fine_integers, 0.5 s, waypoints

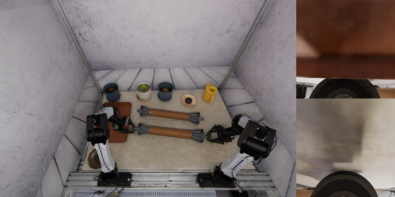R 254 -340 53, 8 66 -75, -99 13 0, 63. L 327 230 47, -11 -69 -72, 99 -12 -3, 63. Camera -123 50 924, 65 5 -76, 1 -100 -5
25449,-34050,5269,-16691,18938,6321,6315,32669,22951,4724,18920,16900,-8003,6312

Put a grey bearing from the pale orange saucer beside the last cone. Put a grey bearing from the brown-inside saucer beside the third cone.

25517,-33888,5299,-16644,18875,6334,2270,32973,22829,5323,18861,16706,-7799,2188
